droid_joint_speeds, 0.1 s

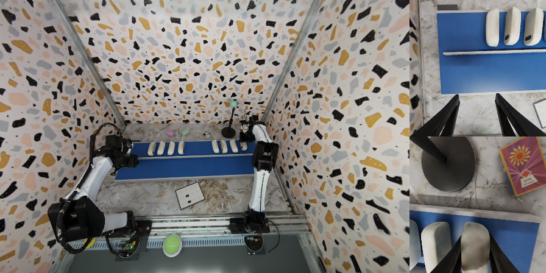R joints -9 139 122 -59 -10 -13, 530 -367 59, 30 13 -94, 9 -99 -11, 36. L joints 9 75 62 -54 3 8, 294 340 154, 40 0 -92, 0 -100 1, 59. Camera -139 -40 873, 66 -4 -75, -3 -100 3

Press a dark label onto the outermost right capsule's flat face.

[-0.01, -0.01, 0.03, 0.02, -0.01, -0.01, 0.79, 0.00, 0.00, 0.00, 0.00, 0.00, 0.00, 0.36]
